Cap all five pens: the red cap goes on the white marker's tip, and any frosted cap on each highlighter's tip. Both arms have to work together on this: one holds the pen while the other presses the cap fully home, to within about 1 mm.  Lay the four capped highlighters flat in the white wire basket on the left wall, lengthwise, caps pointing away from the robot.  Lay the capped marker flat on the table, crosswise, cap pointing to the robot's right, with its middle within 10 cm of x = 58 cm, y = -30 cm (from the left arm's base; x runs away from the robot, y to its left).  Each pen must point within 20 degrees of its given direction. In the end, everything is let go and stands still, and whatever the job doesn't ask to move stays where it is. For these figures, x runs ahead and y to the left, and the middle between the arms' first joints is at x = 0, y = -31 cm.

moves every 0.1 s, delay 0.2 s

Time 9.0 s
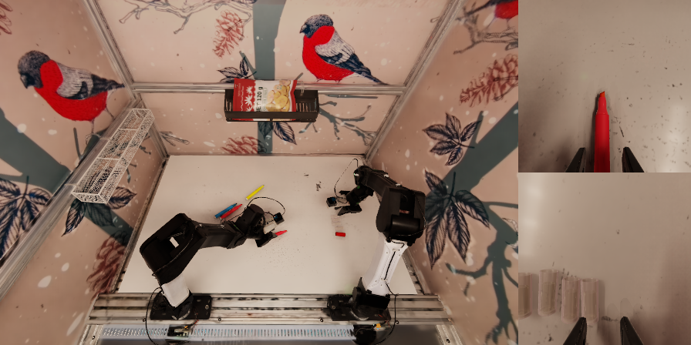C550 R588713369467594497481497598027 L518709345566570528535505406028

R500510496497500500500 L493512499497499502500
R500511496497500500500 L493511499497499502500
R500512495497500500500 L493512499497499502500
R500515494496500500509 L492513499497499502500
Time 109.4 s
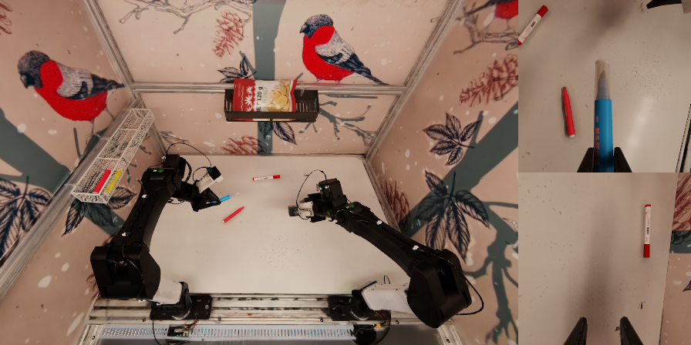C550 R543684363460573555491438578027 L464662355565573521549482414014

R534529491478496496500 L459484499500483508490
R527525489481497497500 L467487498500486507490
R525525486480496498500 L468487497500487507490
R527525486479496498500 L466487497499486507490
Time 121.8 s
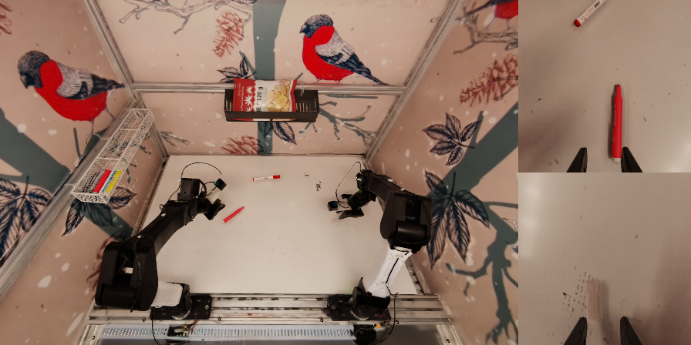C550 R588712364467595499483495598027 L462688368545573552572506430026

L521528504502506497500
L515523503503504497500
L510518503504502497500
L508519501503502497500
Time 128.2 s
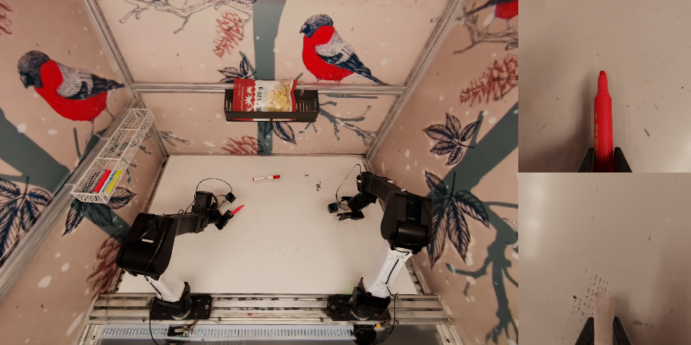C550 R588713361467594497482497598014 L471710368550572548566504425014

R465470509518502502490 L511466503503508495490
R461475511518503504490 L512465503502511495490
R456475512519503505490 L513463503501512494490
R453472514521504506490 L514464501500513494490
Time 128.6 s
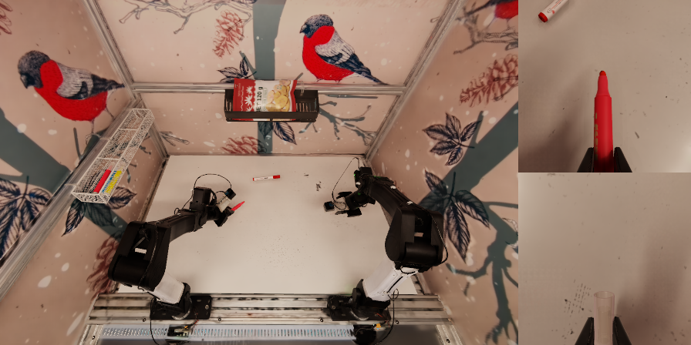C550 R579701362470594515480479596014 L472702368553570548564504423014

R453470516522504507490 L512469498498513493490
R453470516522505507490 L511473495496513493490
R454470518523505507490 L511477494494513494490
R454469519523506507490 L511478492494513494490
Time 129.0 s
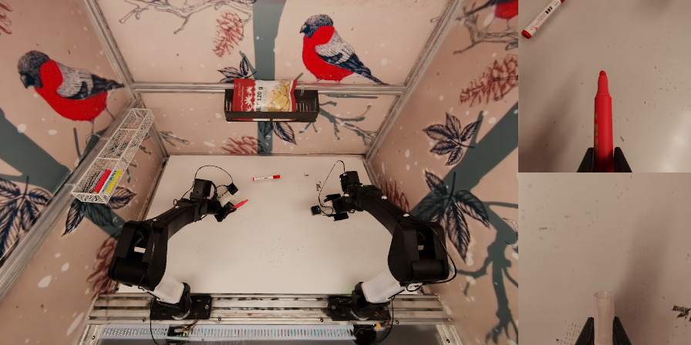C550 R564699361467591526480467592014 L475695367559571538556498417014

R455468520524506507490 L512477492494513493490
R454465521524506508490 L512477491494513493490
R454464521525507508490 L512477491493513493490
R454462521525507509490 L512477490493513493490
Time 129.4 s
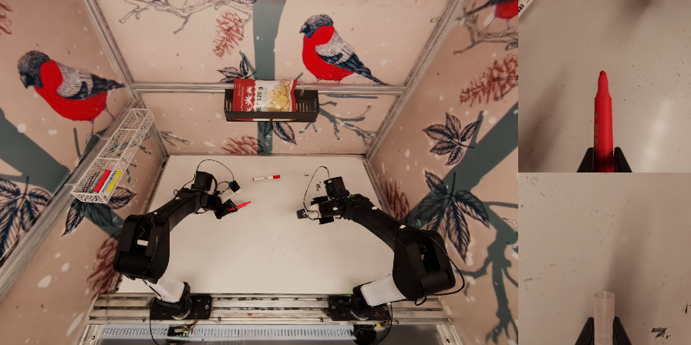C550 R550698361464586537481455587014 L478693365564573523546487412014

R453461521525507510490 L512477489493513493490
R453458522525507511490 L513478488493512492490
R455457522525507511490 L513478488493512492490
R466460521521507511490 L512481490495509492490
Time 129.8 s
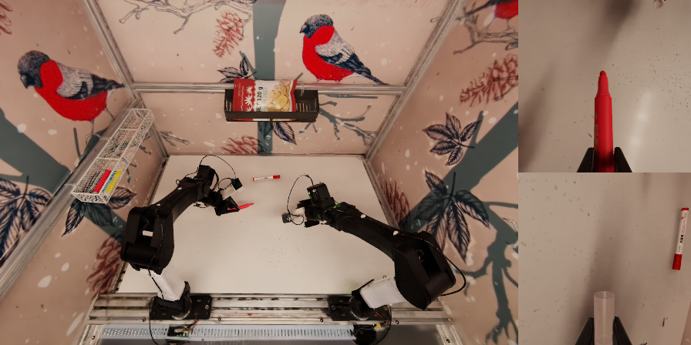C550 R535696361463579548482443580014 L480690363567574508537477410014

R472465519518507510490 L515482494497507493490
R475470517515506509490 L518483496499506493490
R474473514513504508490 L520483499500505493490
R475473513512504508490 L520483501501504493490
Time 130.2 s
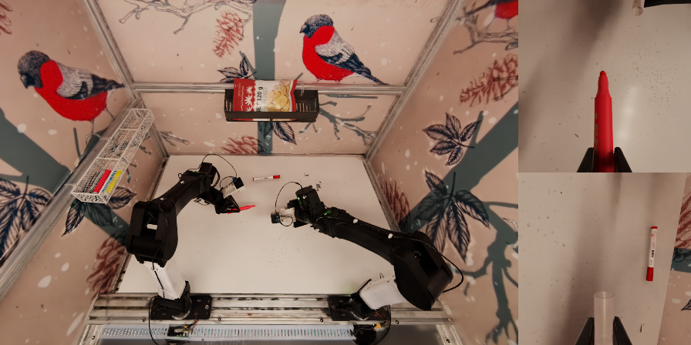C550 R526691362461571558486433573014 L482688360568573497530469410014

R478471514511504508490 L517484501502503494490
R479469515511504509490 L515484502502502494490
R479467516511503510490 L514484503502502494490
R478464517512503510490 L514485504502501494490
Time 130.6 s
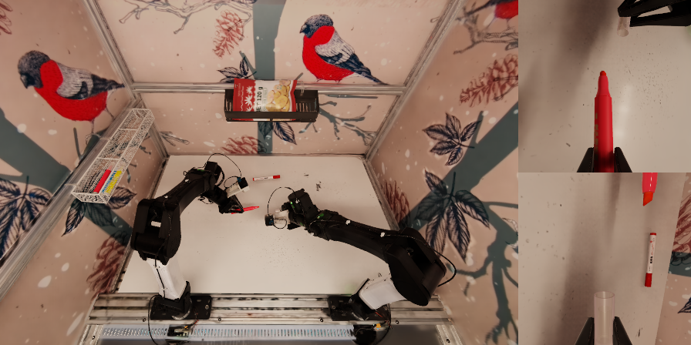C550 R521693361462571560486432572014 L485687359569572493526467409014

R477463517512503510490 L514485504502501494490
R477462517512502511490 L514485503501501493490
R480462517512502511490 L512485504502501493490
R483463518511502511490 L510485504502501494490
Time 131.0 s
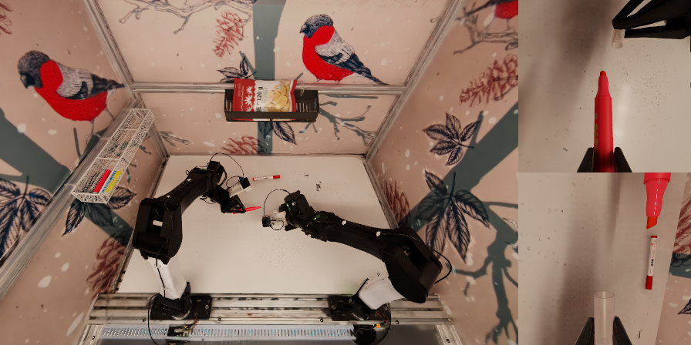C550 R519694361463570561486431571014 L487687359568572492525466409014

R484463517511502510490 L509485503502501494490
R484464516510502510490 L509485503503501494490
R484464516510502510490 L509486503503501494490
R484464516510502510490 L509486503503501494490
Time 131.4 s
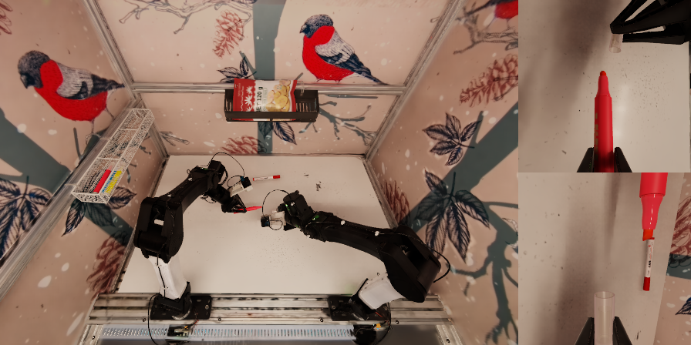C550 R518693361463570561486430570014 L488687359569572491525465410014

R487467514509502509490 L508487503503500494490
R491477510507501507490 L505489503503500496490
R496486505504501504490 L502492502502500497490
R498491502503500502490 L501494502
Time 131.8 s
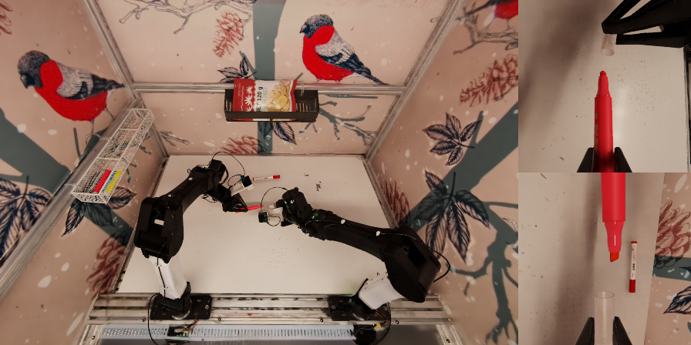C550 R515687364460564566491426566014 L489685359571570490523464410014

R500494501 L500495502
R500495500 L499496502
R500496500 L499497501
R501497500 L499498501
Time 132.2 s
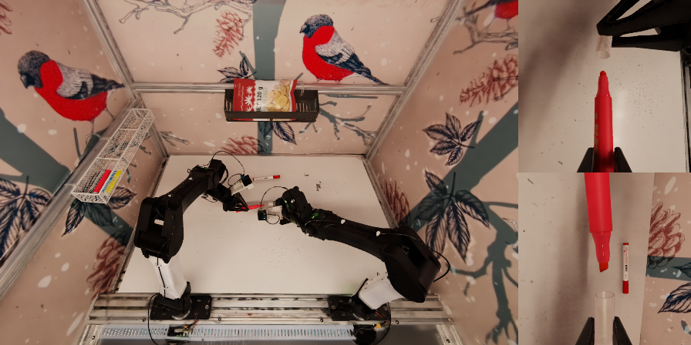C550 R514685366459561568493424564014 L490684360573568490522464410014

R501498500 L499498500
hold
hold
hold
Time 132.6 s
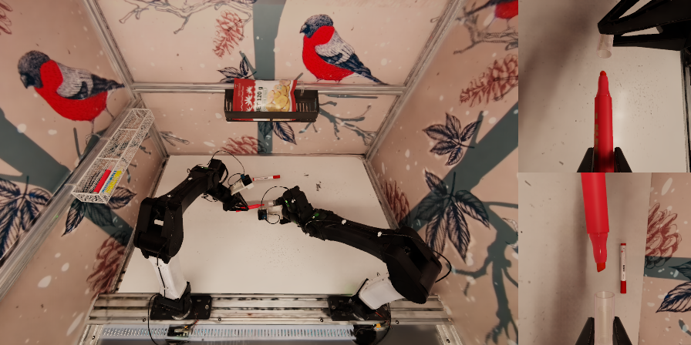C550 R514684366459560568494423564014 L490684360573568491522464409014

hold
hold
R498500497 L501501499
R495499495500499500490 L503501497500501501490
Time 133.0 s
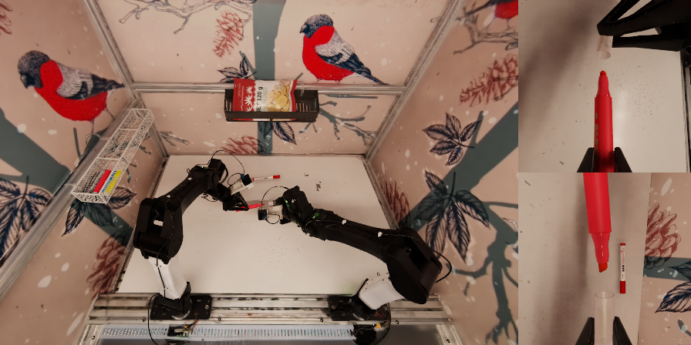C550 R514684366458560568493423564014 L490683360573568491522465409014

R493499493499498501490 L504502496
R491500492499497501490 L506501495500502501490
R491500492499497500490 L506502495
R490501491499497500490 L506503495499502501490
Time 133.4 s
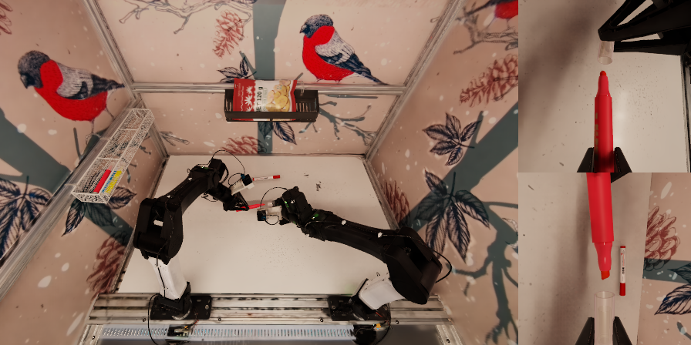C550 R513684365457560568492423563014 L491683360573568491521465409014

R490501490499496500490 L506503494
R490502489499496500490 L506503494499502501490
R488502488499495500490 L507503493499503501490
R487502487499495500490 L509503492499503501490
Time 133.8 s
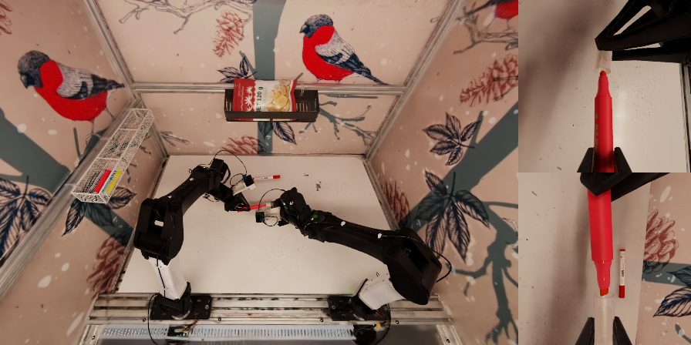C550 R511683363457560568491422563014 L492683359573568490520466408014

R479498484498492503490 L512500494500503499490
R474494483498490506490 L515496496501503496490
R470490483499488509490 L516493498501503494490
R466488481499486510490 L519491499502503493490
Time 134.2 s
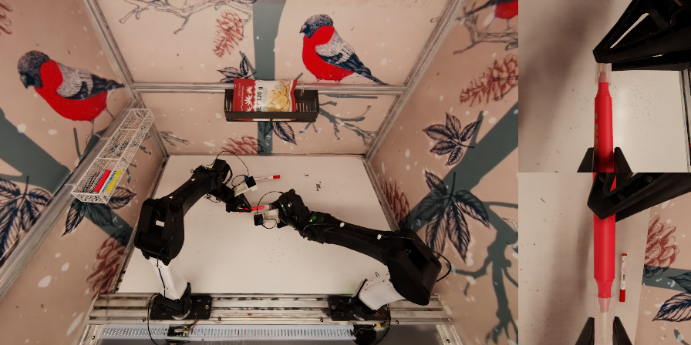C550 R509684361456560567489423562014 L493683358572568489517467407014

R462486479499485511490 L521489499502503492490
R467487482499487510490 L518491501502503492490
R464485480499486511490 L519489501503503491490
R462484479499484512490 L521488501504504491490
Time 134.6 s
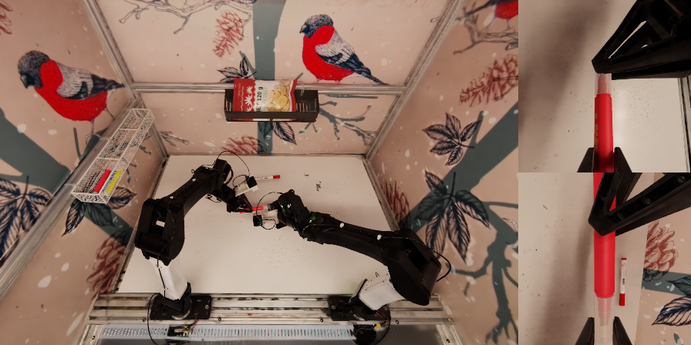C550 R508683361454559566488422562014 L494682357573568488516467407014

R460483478499484513490 L522487501504504490490
R458482477498483513490 L522487502505504490490
R456481475498482514490 L524485502505504489490
R454479474499481515490 L525484502505505488490
R454479474499480515490 L525484502505505488490
R454479474498480515490 L525484502506505488490
R454479474498481515490 L525484502505505488490
R454479474499481515490 L525484502505505488490
R454479474499481515490 L525485502505505488490
R454479474499481515490 L525484502505505488490
R454479474498480515490 L525484502505505488490
R454479474498481515490 L525484502506505488490
R454479474498481515490 L525484502505505488490
R466486481498486511490 L518490501504503492490
R477492488498491507490 L511495501502502495490
R489498493498496504490 L505500499500501499490
R501504499498500500490 L498505498498499502490
R501504499498500500514 L497505497
R502504498498500500513 L497505497
R502504498498500500512 L496504497
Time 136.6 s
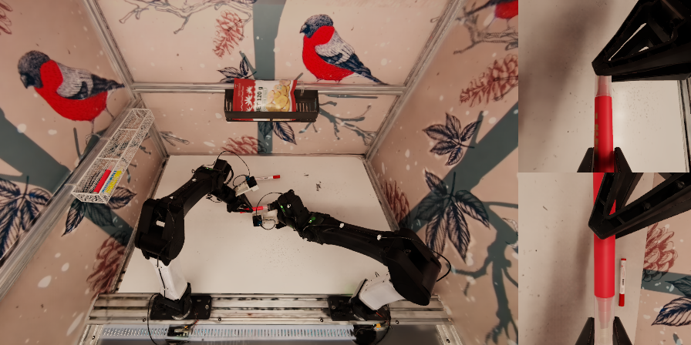C550 R508683360454559566488422562015 L495682357573567488516466407014

R503504499 L495504497
R512501497 L486502495
R521498495 L477500492
R534498493 L466492492500495504490
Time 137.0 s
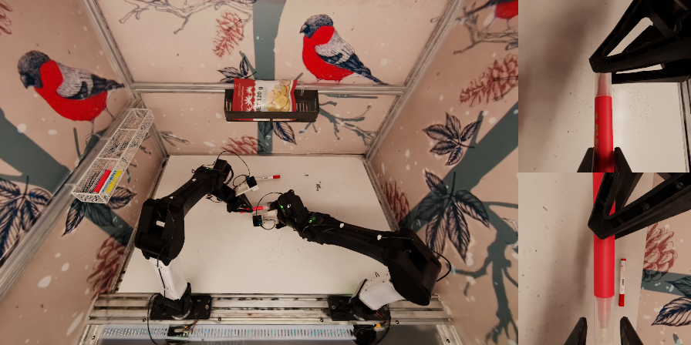C550 R508683360454559566488422562027 L495682357573567488516466407014

R544503491497499498500 L459486490501490506490
R543510490495499496500 L461485488501489507490
R542515491494497495500 L460485489500487508490
R541517492494497495500 L459488491499486509490
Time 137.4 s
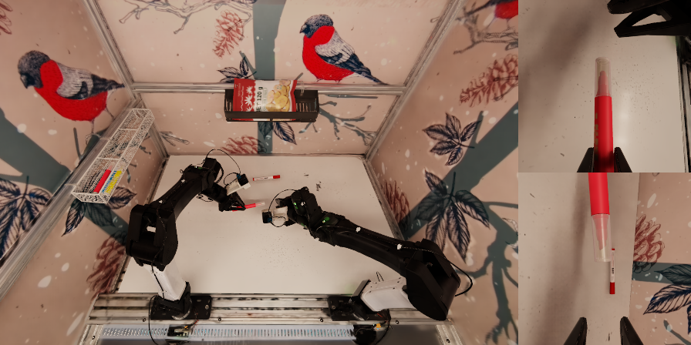C550 R517676361453555569493420559027 L486677357573568496522471407014

R544520491493496496500 L457490491498484510490
R530520490493496496500 L468498492496487509490
R528519490493495497500 L468497492496487508490
R529519490493494497500 L465497492496486508490
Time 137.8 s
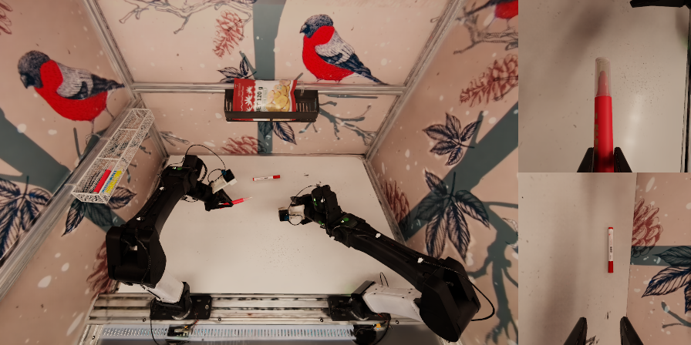C550 R532674362455555570493419559027 L475667356570571510535479409014

R540519491493496497500 L457492493497483509490
R529518490493496498500 L467495493497487508490
R511519487493494498500 L468493493497487508490
R498522486492494498500 L466490495498486508490
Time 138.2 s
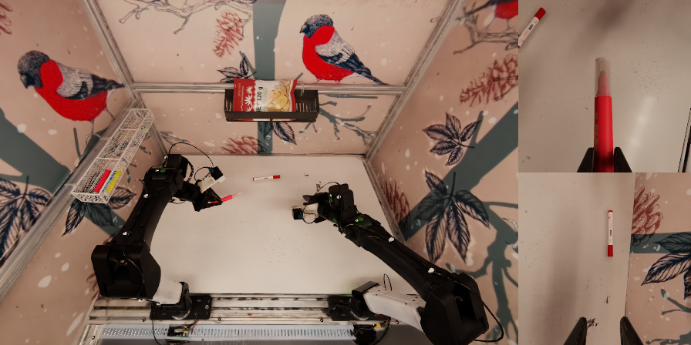C550 R544673363456555571493419558027 L465662355565573521547483413014

R497523487492495498500 L458484497500483508490
R498522489492497499500 L467487498500486507490
R499521490493497499500 L468487497499487507490
R499519491493498499500 L466488496498486507490
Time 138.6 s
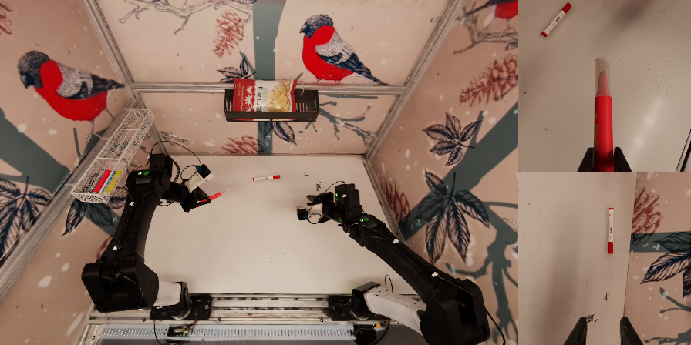C550 R545673362454556569491419558027 L456656354558575531558488420014

R500513495495499499500 L458484497499483508490
R500508498 L467489496499486507490
R500504500 L468488496499487507490
R500502500 L465487495499486507490
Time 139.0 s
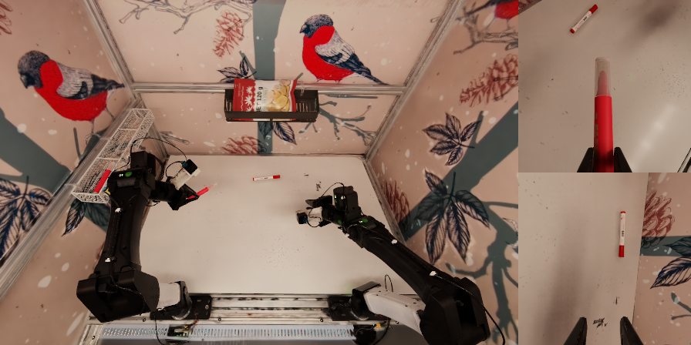C550 R545677360453559566489422562027 L447651354552576539567493426014

L457483497500483507490
L467489497500487506490
L468489496499487506490
L466487496499486506490
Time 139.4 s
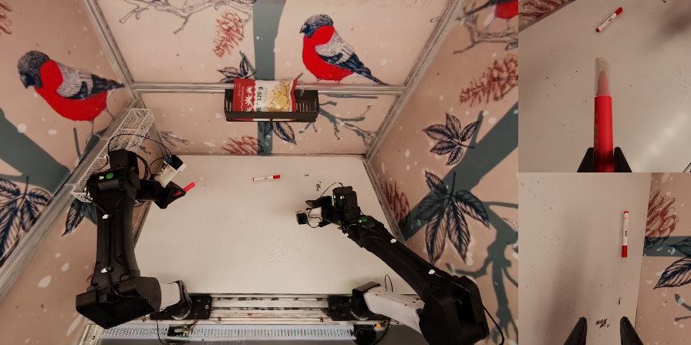C550 R545678360453560565489423563027 L436643353541576550577500437014

L457481497501483508490
L466489498500487506490
L466491498499487505490
L463490498498486505490
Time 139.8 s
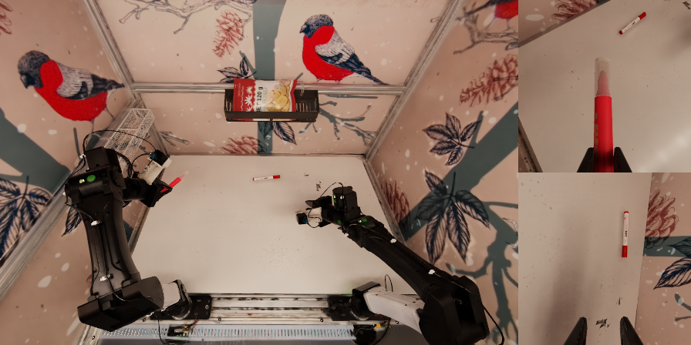C550 R545678360453560565489423563027 L427635352530575559584507447014

L455483498500483506490
L465491500499487505490
L464494500498486504490
L461493500498485504490
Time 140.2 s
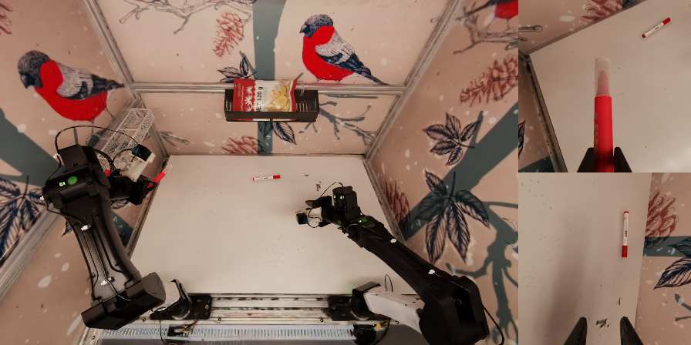C550 R545678360453560565489423563027 L418628351519573566590514458014

L452485500500482505490
L462491501499486504490
L461494500498485503490
L457495500498484503490
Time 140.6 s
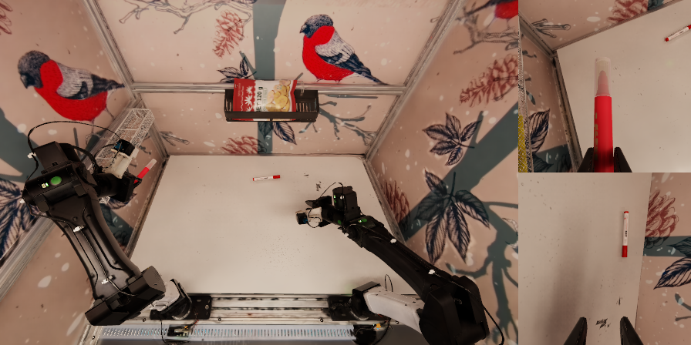C550 R545678360453560565489423563027 L410623350509571570593519468014

L452494500499483504490
L448498501497484506490
L445503501494486507490
L451505502494489506490
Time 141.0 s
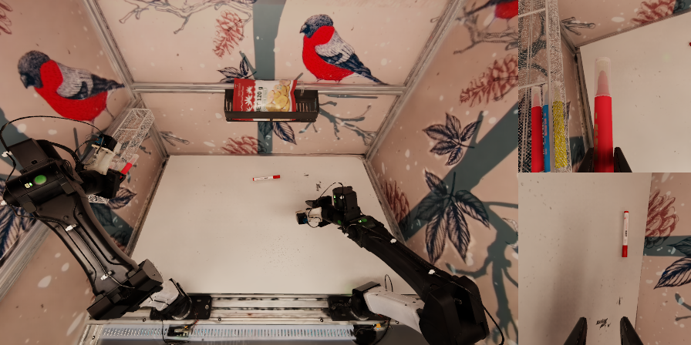C550 R545678360453560565489424563027 L399617349496569572595524481014

L449510501493489506490
L448512500492490507490
L453510500493491507490
L454513500490491509490
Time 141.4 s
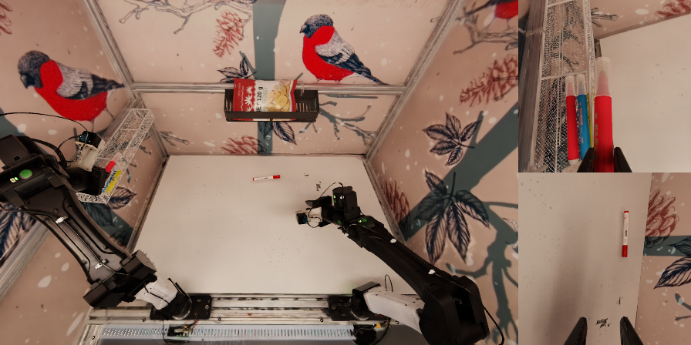C550 R545678360453560565489424563027 L387616350486570570595529490014

L456516500488492510490
L463518500484494512490
L471522501480495512490
L479522501480496511490
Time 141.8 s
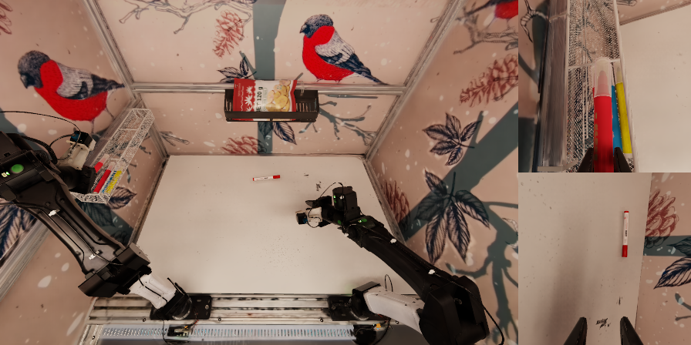C550 R545678360453560565489424563027 L377618350477573565593536492014

L484520502483497509490
L484519504487496507490
L484519508491496506490
L483521512494496504490
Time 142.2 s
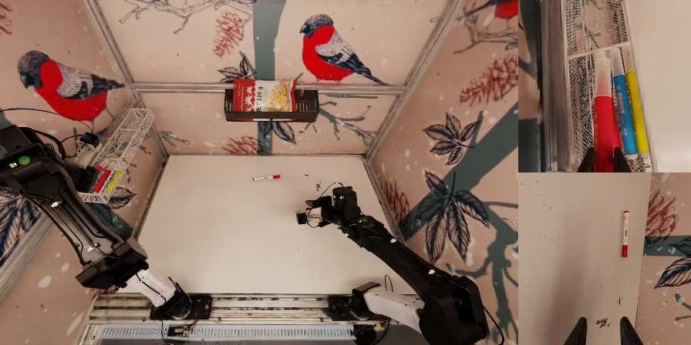C550 R545678360453560565489424563027 L375621351471578555590542487014

L482522515496496504490
L481516514502495505490
L482511512506496506490
L485507509507496506490
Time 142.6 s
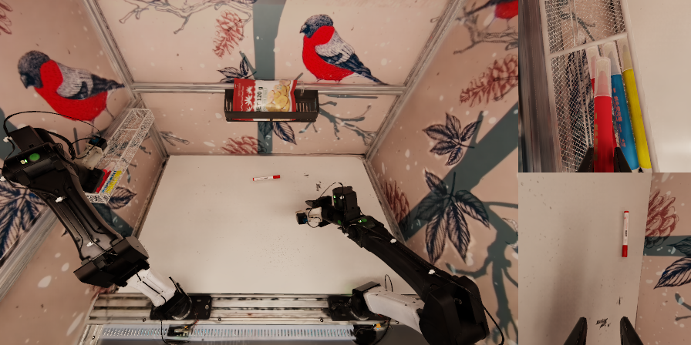C550 R545678360453560565489424563027 L374628354471581550589542483014

L486507508507496504490
L486508510507497503490
L485509510508497502490
L486509509508497502490
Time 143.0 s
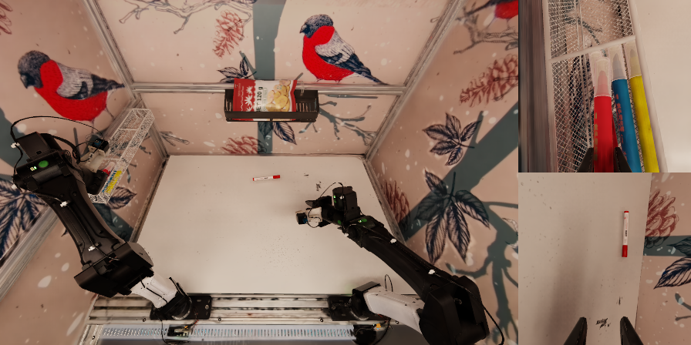C550 R545678360453560565489424563027 L373630355467577554587547486014

L487506507506497502490
L489502506504497502490
L488503504502496501490
L488504503502496500490
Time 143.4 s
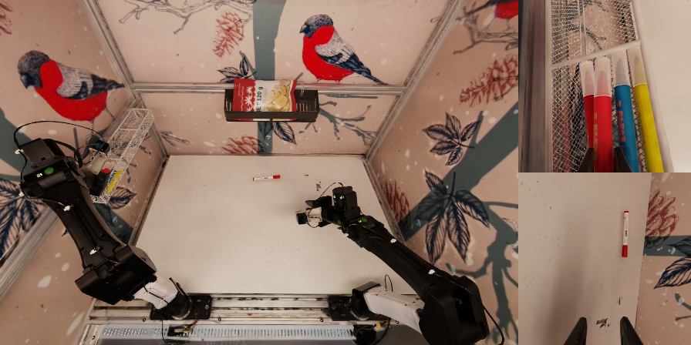C550 R545678360453560565489424563027 L372631357467573559587549488014

L488504503501496500490
L488504503501495501490
L489504502501496501490
L491504501500497501490
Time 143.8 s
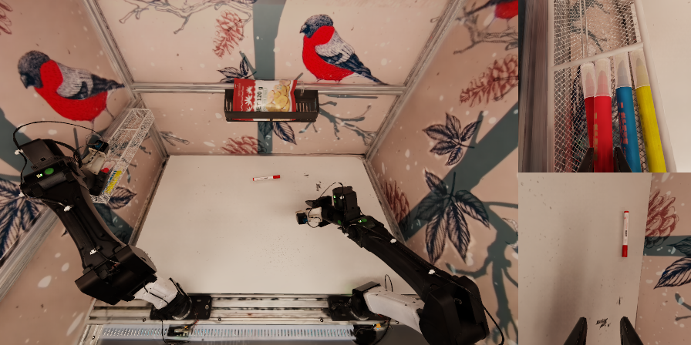C550 R545678360453560565489424563027 L372631358466573560587549490014

L493502500
L495501500
L496502500
L497502499
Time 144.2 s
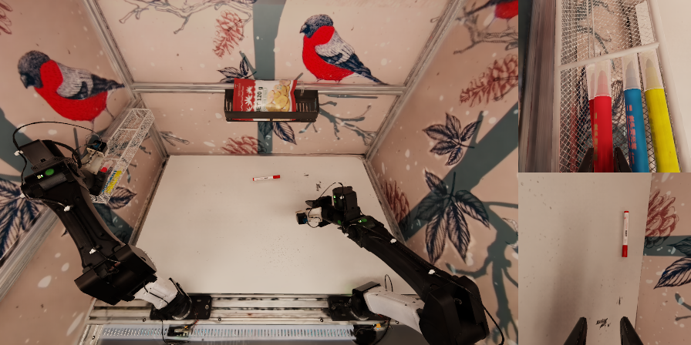C550 R545678360453560565489424563027 L370632358465571561587549492014

L498503499
L499503499
L499503499
L500503499
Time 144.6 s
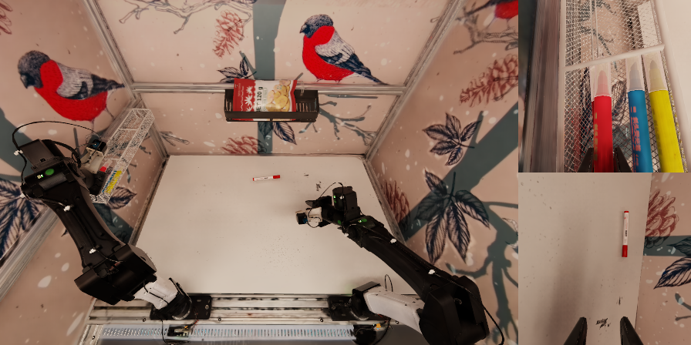C550 R545678360453560565489424563027 L369631358464571561586550492014

L500503499
L500503498
L500503498
L500503498
L500502498
L500503498
L501503498
L501503498
L501503498
L501502498499499499514
L501501497499499499509
L501500498499499500507
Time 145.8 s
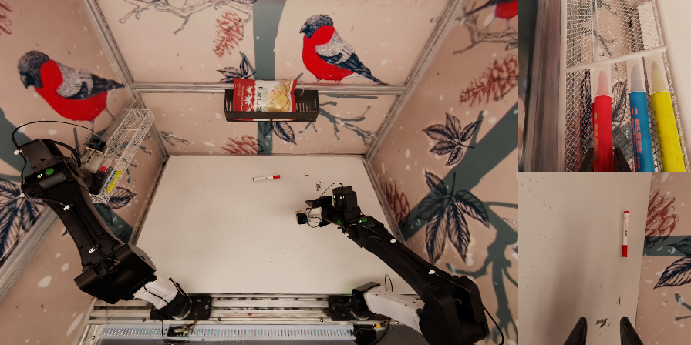C550 R545678360453560565489423563027 L369631359464571561586550492014

L502496500
L506488496503501502500
L510480493505502504500
L514471489507502506500
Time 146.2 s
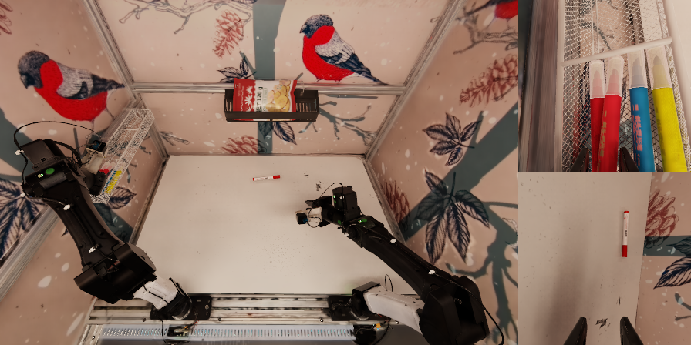C550 R545678360453560565489423563027 L369632358463572559587549493023

L519462484509502508500
L524453480511502510500
L528450478512502510500
L534453489513507509500
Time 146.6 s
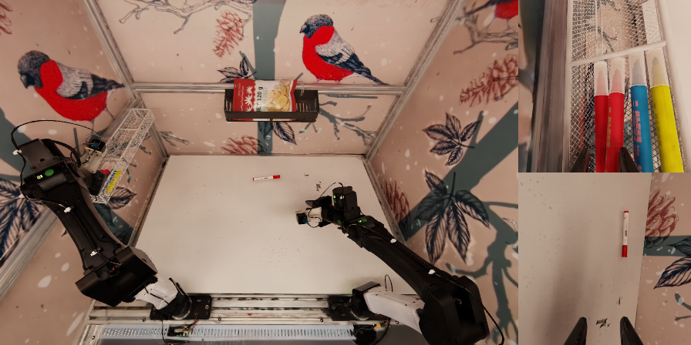C550 R545678360453560565489423563027 L370629356460570559585552495023

L538461500512511508500
L543472515510516505500
L547478524509519504500
L546483526508519502500
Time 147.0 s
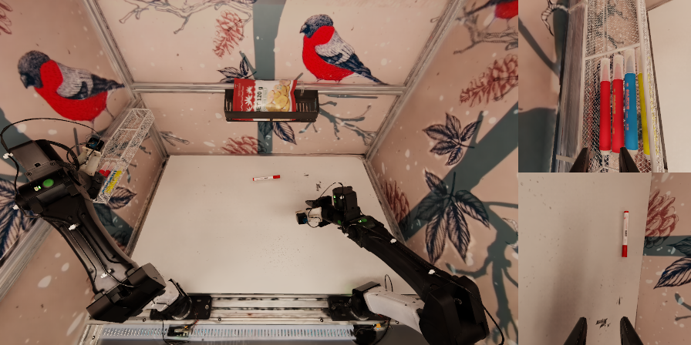C550 R545678360453560565489423563027 L376620349455564563581558499023

L535484519507515502500
L531483515508513502500
L529482514508512502500
L530482515508512502500
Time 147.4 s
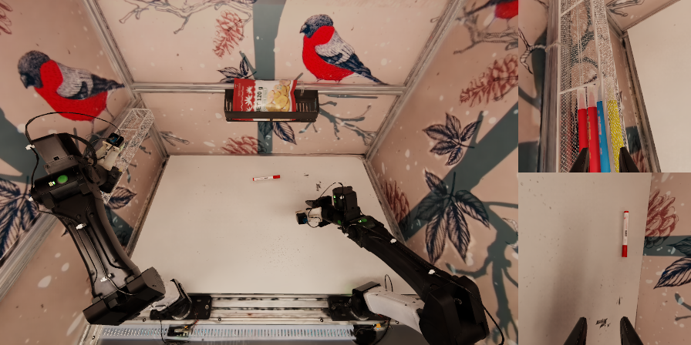C550 R545678360453560565489423563027 L388619356465563569580559487023

L527482513508511502500
L523482511508510501500
L520482510509509501500
L520482510509509501500
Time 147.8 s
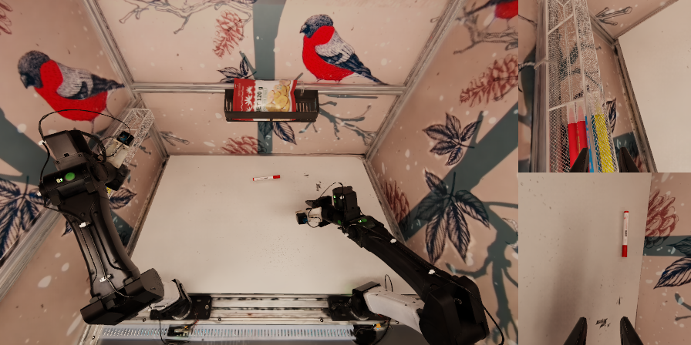C550 R545678360453560565489423563027 L393619359469563571579559481023

L520481510509509501500
L521481510509510501500
L519481510509509501500
L517481509509508501500
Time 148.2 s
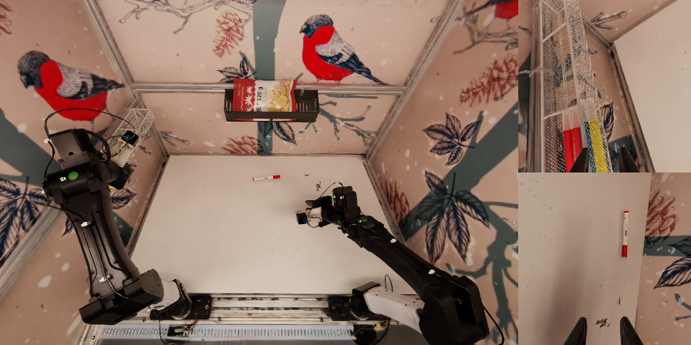C550 R545678360453560565489423563027 L396619360472564572578559479023

L515481508509507501500
L513481507509507501500
L512481506509506501500
L512481506509506501500
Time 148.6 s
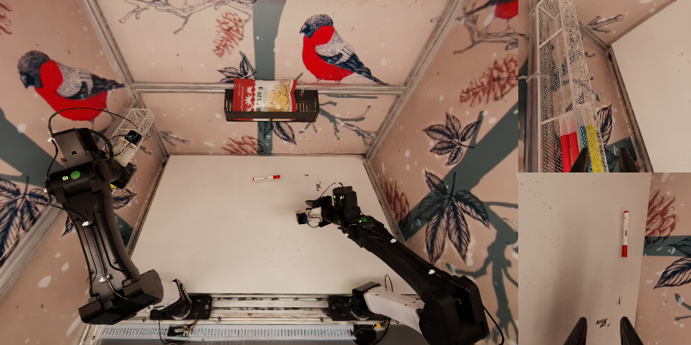C550 R545678360453560565489423563027 L397619361473564572578559477023

L512481506509506501500
L511482506509506501500
L509483504508505501500
L506487502506504501500
L504493502503502500500
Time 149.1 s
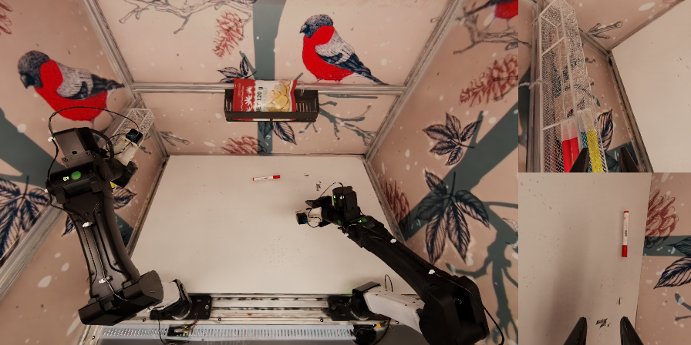C550 R545678360453560565489423563027 L399617362475562575577560477023

L501498502
hold
hold
L498501501
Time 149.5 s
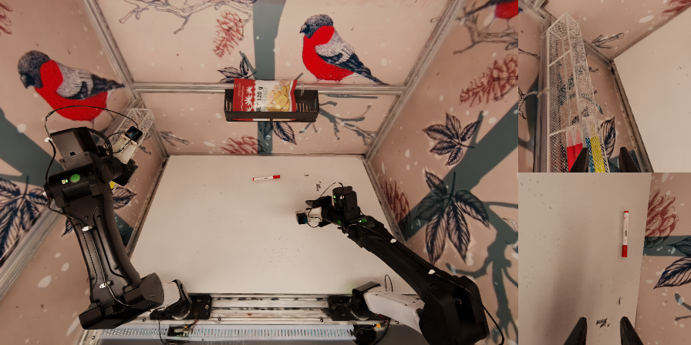C550 R545678360453560565489423563027 L401614362477557579576561478023

hold
L498501500
L498501501
L498502500
L498503500
L499502500
L500502500
